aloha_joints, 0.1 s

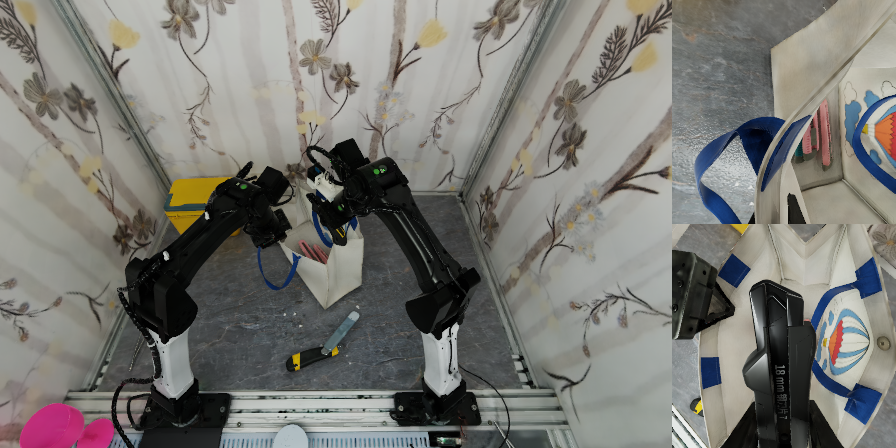R joints 31 114 135 -82 -10 -11, 372 -42 303, 31 39 -86, 71 -70 -6, 32. L joints -28 113 113 -75 3 -57, 378 98 202, 22 -14 -97, 44 -87 23, 12. Camera -126 -51 892, 63 -1 -78, -1 -100 1
[-0.485, 1.965, 1.975, -1.315, 0.052, -0.997, 0.13, 0.538, 1.992, 2.364, -1.431, -0.170, -0.194, 0.33]

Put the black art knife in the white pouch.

[-0.485, 1.965, 1.976, -1.316, 0.051, -0.999, 0.00, 0.532, 2.058, 2.409, -1.302, -0.206, -0.048, 0.00]
